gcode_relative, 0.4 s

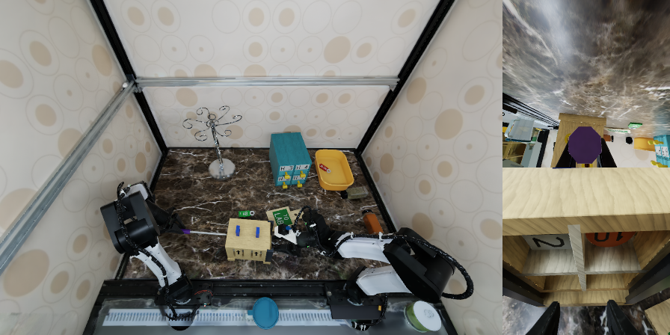R 164 -34 65, 6 86 -52, 99 -9 -4, 42. L 215 350 72, -13 -60 -79, 99 -7 -11, 17. Camera -137 68 883, 65 0 -76, 0 -100 1

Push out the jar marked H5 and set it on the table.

T1 G91 G1 X11.2 Y-14.8 Z10.9 A1.1 B-0.8 C-0.3 S61.9
T2 G91 G1 X-3.1 Y-6.2 Z2.9 A-0.6 B0.5 C-0.1 S0.0
